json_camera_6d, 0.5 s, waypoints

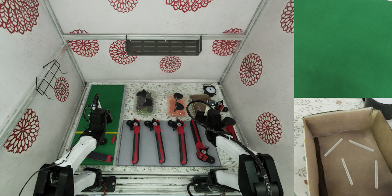R 359 87 899, 17 -40 90, 98 11 -14, 80. L -266 89 878, -19 -37 91, 95 -29 8, 57. Camera 892, -1 -63 -77
{"right": {"position": [0.359, 0.087, 0.899], "rotation": [0.046, -0.909, -0.414, 0.984, 0.112, -0.136], "gripper": 0.080}, "left": {"position": [-0.266, 0.089, 0.878], "rotation": [-0.228, -0.884, -0.408, 0.955, -0.285, 0.084], "gripper": 0.057}}

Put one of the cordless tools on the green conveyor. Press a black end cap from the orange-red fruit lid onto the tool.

{"right": {"position": [0.330, 0.075, 0.895], "rotation": [0.094, -0.978, -0.188, 0.994, 0.103, -0.038], "gripper": 0.079}, "left": {"position": [-0.207, 0.110, 0.848], "rotation": [-0.288, -0.929, -0.235, 0.947, -0.313, 0.077], "gripper": 0.058}}
